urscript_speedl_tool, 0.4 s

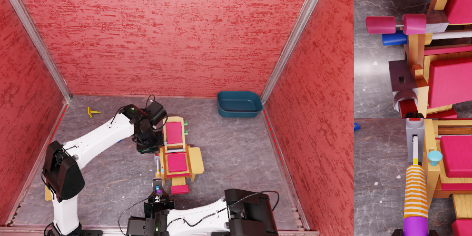R -50 774 267, -9 49 87, 99 0 10, 20. L -65 725 414, 25 97 3, 96 -25 11, 0. Camera 872, 2 78 63, 100 -2 0

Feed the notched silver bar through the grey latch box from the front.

speedl(in_tool([0.003, 0.001, 0.005, 0.00, 0.00, 0.00]), a=5) # right
rq_move(232) # right
speedl(in_tool([0.000, 0.000, 0.000, 0.00, 0.00, 0.00]), a=5) # left
rq_move(255) # left
